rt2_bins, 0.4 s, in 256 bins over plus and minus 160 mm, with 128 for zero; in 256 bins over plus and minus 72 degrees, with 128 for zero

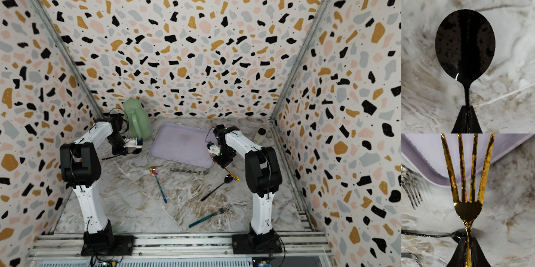R 344 -195 61, -6 -2 -100, 66 -75 -3, 6. L 419 332 65, 3 0 -100, -96 -28 -3, 4. Camera -123 -55 886, 64 -2 -77, -1 -100 2

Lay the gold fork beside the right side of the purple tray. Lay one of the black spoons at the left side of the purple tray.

0 169 72 109 128 126 188 255 131 128 97 128 129 119 255
